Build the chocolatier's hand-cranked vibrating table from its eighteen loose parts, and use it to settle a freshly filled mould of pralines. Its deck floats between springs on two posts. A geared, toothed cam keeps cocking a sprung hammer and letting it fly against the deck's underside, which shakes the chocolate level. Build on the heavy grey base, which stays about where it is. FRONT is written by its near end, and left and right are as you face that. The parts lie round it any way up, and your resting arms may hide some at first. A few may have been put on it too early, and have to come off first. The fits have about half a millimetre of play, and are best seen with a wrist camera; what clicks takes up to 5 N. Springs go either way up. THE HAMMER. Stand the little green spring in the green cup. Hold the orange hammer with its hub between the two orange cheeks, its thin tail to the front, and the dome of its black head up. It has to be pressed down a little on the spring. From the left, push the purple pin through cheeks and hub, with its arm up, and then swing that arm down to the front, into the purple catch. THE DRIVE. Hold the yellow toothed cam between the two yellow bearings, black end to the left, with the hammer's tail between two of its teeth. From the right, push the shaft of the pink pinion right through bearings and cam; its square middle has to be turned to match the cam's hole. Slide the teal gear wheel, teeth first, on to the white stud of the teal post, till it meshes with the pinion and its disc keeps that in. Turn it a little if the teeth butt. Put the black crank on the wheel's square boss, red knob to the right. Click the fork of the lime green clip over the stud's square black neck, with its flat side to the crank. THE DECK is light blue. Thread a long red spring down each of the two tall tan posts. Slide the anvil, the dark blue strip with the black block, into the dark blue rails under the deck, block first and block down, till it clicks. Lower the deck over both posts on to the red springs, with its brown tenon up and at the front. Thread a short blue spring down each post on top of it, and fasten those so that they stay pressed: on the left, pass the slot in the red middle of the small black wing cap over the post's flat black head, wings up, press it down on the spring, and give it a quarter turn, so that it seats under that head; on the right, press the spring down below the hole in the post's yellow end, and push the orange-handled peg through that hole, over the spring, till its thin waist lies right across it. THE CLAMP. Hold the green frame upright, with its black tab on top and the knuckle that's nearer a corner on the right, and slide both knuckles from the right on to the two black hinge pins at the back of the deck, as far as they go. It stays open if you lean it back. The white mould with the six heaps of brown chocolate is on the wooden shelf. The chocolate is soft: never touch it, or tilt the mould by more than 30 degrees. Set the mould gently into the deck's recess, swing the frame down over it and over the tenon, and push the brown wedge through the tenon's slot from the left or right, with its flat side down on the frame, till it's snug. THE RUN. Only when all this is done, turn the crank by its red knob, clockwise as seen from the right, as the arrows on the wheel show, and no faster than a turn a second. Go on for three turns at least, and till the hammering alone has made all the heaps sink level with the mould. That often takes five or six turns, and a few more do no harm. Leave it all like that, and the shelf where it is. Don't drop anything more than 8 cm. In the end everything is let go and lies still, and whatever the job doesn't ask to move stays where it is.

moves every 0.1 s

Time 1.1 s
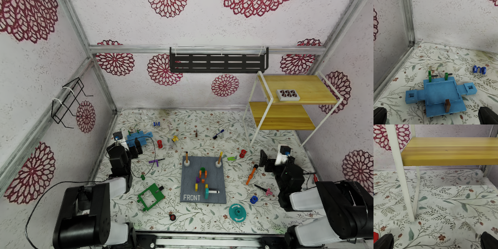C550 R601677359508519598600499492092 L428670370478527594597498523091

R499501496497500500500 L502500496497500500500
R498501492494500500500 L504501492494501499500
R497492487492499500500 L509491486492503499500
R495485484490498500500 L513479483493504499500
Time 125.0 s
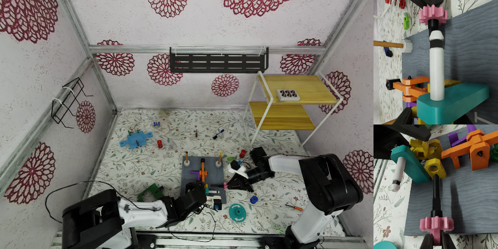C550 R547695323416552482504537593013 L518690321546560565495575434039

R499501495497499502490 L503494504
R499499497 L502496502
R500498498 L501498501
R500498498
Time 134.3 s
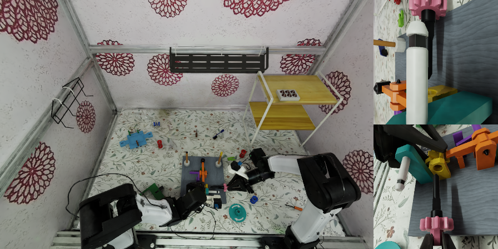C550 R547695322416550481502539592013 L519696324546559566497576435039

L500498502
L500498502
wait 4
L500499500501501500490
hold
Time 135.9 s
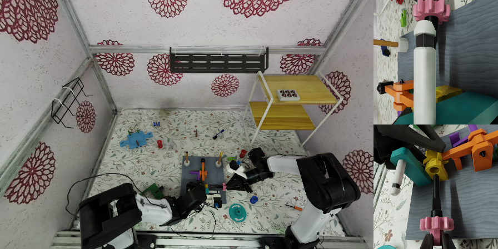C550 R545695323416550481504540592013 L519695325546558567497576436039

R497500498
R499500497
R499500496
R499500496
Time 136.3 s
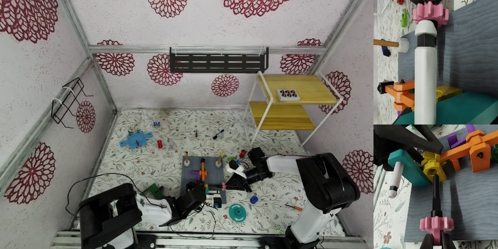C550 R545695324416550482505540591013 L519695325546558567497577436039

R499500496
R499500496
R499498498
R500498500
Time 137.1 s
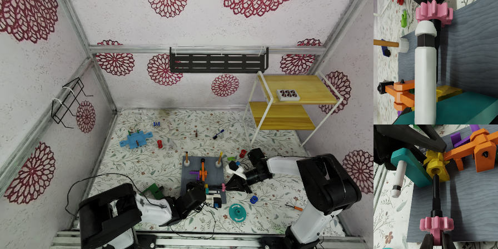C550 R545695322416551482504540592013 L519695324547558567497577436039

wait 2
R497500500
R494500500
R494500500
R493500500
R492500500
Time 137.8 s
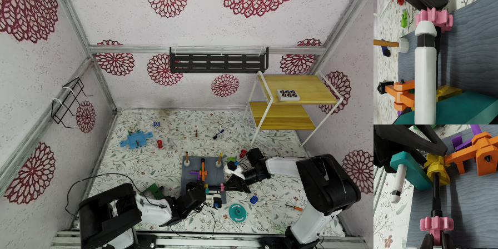C550 R543695322416551481504540592013 L519695324547558567497577436039

R492500500
R492500501
R492501502
R492501502
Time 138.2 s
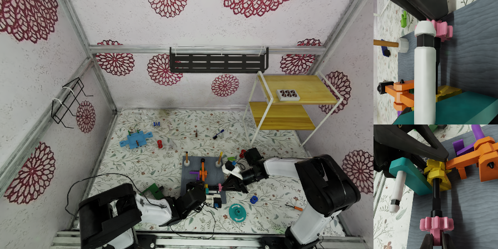C550 R540695322416551481504540592013 L519695324547558567497576436039

R491501501
R491501502
R492500501
R491500501
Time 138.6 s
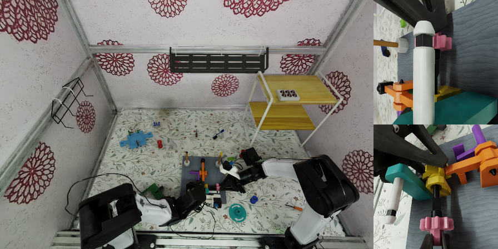C550 R538695323416551482504540592013 L519695324547558567497576436039

R491500501
R491500501
R491500501
R491500501
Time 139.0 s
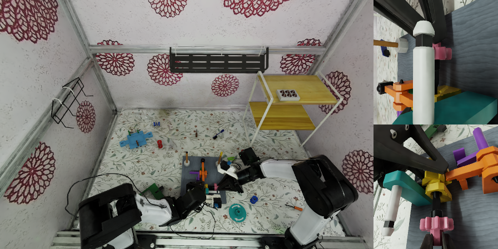C550 R536695323416551482504540591013 L519695324547558567497576436039

R491500500
R491501500
R490501500
R491500500
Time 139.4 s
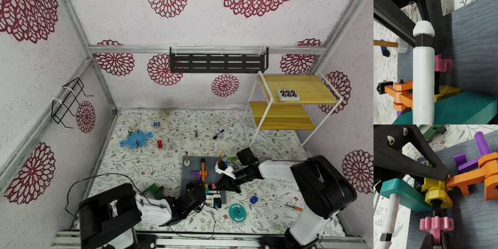C550 R533695323416551482505540591013 L519695324547558567497576436039

R490500501
R490501501
R490501501
R490501501
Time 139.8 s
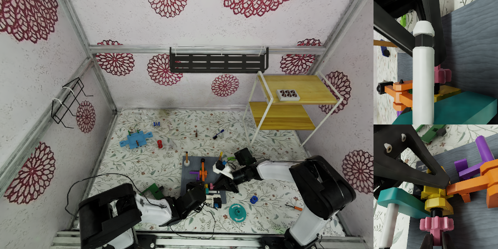C550 R531695323416552482505540591013 L519695324547558567497576435039

R490501501
R491501501
R493501501
R493501501
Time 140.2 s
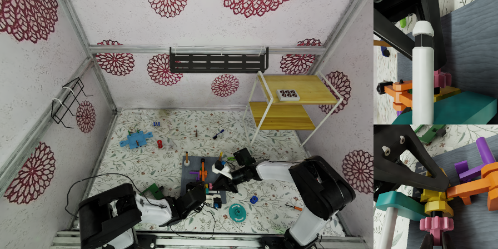C550 R530695323416552482506540591013 L519695324547558567497576435039

R493501501
R493501501
R493501501
R493501501
R493501501
R493501501 L500500500500500499514
R493501501 L500500500500500499505
R493501501
R493501501 L502498501
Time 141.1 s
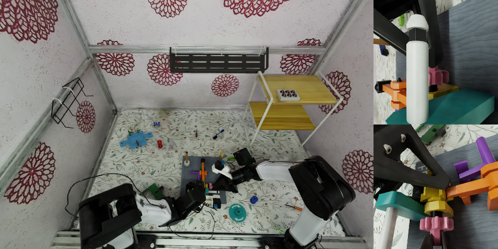C550 R530695323416552482506540591013 L518696324546559566496576435044

R493501501 L503498501
R493501501 L503498501
R493501501 L503498501
R493501501 L503498501
R493501501 L503498501
R494501501 L503498501
R494501501 L503498501
R494501501 L502498500
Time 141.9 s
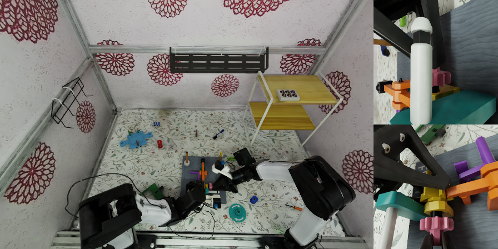C550 R530695323416552482506541591012 L518696324547558567497576436044

R494501501
R493501501
R493500501
R492501501
R490501501
R488501501
R486501501501498502490
R500500500500500500490
hold
R500500500
R501500500
R502499500
hold
R500499500
R498499499
R495499500
R493499500
R491499500
R489499499500498501490
R487499499500496502490
R485499498501495504490
R483498498501494504490
R500500500500500500490
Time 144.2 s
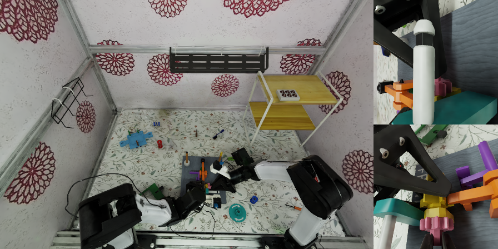C550 R528695323416552482505540592012 L519695324547558567497576436044

R500500500500500500490
hold
hold
R499500500501500500514
R499500500501500500510
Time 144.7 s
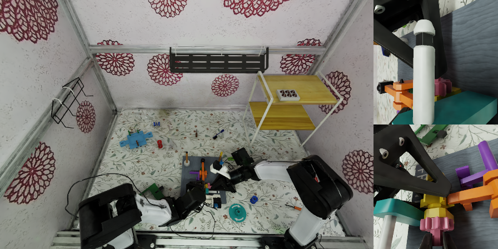C550 R528695323416552481504540592018 L519695324547558567497576436044

R500500500501500500508
hold
R502501501
R502500501
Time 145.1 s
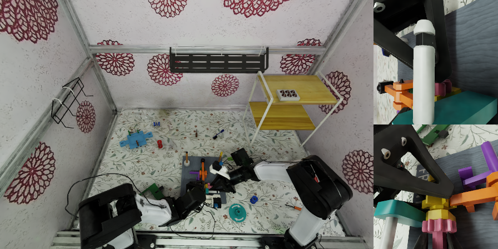C550 R528695322417552481504540592022 L519695324547558567497576436044

R501500502
R501499502
R501499502
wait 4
R507498498497500499500 L495500495500500502500
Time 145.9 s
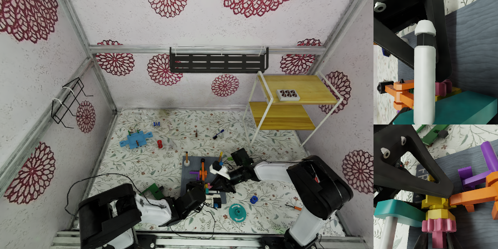C550 R528695322417552481504540592022 L519695324547558567497576436044

R515496497494500498500 L490500489499500504500
R524494500495500496500 L480497482497499504500
R529490503498500495500 L471497477496497505500
R532490503501498491500 L459499476494494504500
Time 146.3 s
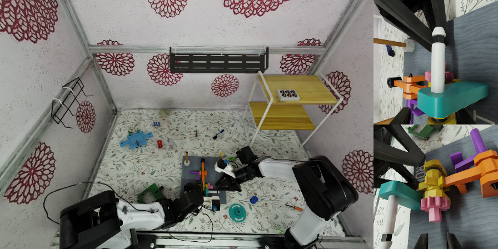C550 R535694324419555482508542590022 L516689320549557566499576435044

R534492500502496487500 L452505475491492504500
R530497497501496487500 L454512479491492505500
R533500494500495484500 L453514479489491505500
R537501493500494481500 L450515479487490504500
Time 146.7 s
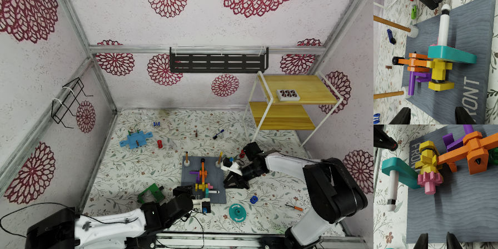C550 R544692325427566482512538592022 L506684314548559565508571430044

R535500495501495482500 L453515481488491504500
R535499495503494480514 L452514482485489503500
R536499493504494478514 L452515483482488503500
R532498490505494475508 L454510489479486501500
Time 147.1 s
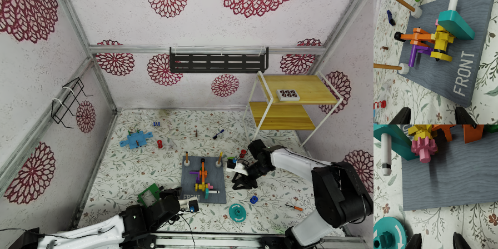C550 R554692324441579484515531594036 L494681311545563564520563425044

R528497488506494474500 L462502494479486497500
R524497484505494473500 L475493505480486495500
R521498481504495472500 L485490512481487493500
R520499479503497471500 L494491519483488494500
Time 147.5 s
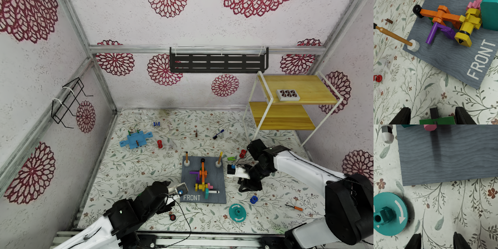C550 R559690321463592489515518597036 L485675316538568562541548422044

R520499479503499471500 L501492522485490494500
R515499475502500471500 L503496518488493496500
R511500471502500471500 L502498514491495497500
R504499466502501471500 L502501506494498499500
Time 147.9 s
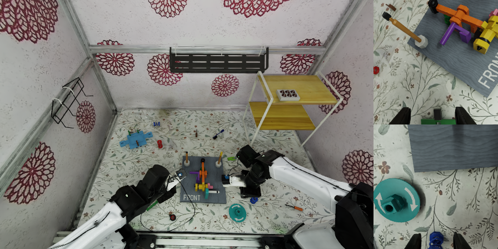C550 R559690313488599492513509599036 L485673323534574558550538422044

R501498467503502473500 L502501501497500499500
R501497474503504478500 L502504499
R501495482503505482500 L501505498
R500495487503505485500 L500505499
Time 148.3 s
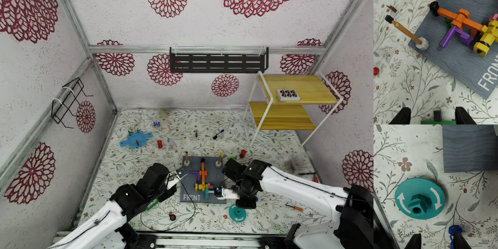C550 R556689305506600496512503599036 L485673324535574557551536422044

R499497487502504486500 L500505499
R500499488500503487500 L500505499
R502499490500503489500 L500504499
R501499493500502491500 L499503499
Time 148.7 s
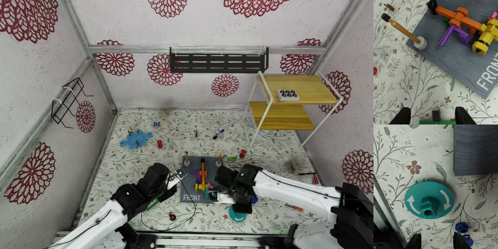C550 R554689301513599497514501599036 L485673323535575556551536421044

R500499493500501492500 L499502499
R498499494499501493500
R498500494499501494500
R499500495499501494500
